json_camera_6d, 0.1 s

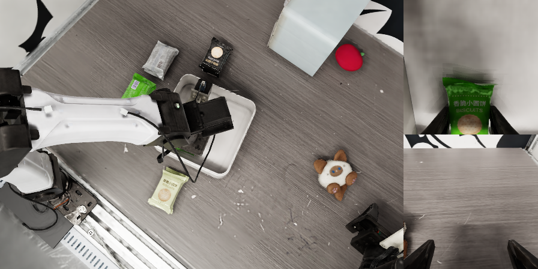R 390 183 687, 58 -51 63, 76 63 -18, 85. L -28 1 765, 8 6 99, 92 38 -10, 44. Camera 763, 0 -24 -97
{"right": {"position": [0.390, 0.183, 0.687], "rotation": [0.307, -0.581, -0.754, 0.755, 0.631, -0.179], "gripper": 0.085}, "left": {"position": [-0.028, 0.001, 0.765], "rotation": [0.385, -0.922, 0.024, 0.919, 0.381, -0.098], "gripper": 0.044}}

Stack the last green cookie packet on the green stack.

{"right": {"position": [0.390, 0.183, 0.687], "rotation": [0.307, -0.581, -0.754, 0.755, 0.631, -0.179], "gripper": 0.085}, "left": {"position": [-0.029, 0.003, 0.768], "rotation": [0.394, -0.919, 0.032, 0.916, 0.389, -0.096], "gripper": 0.038}}
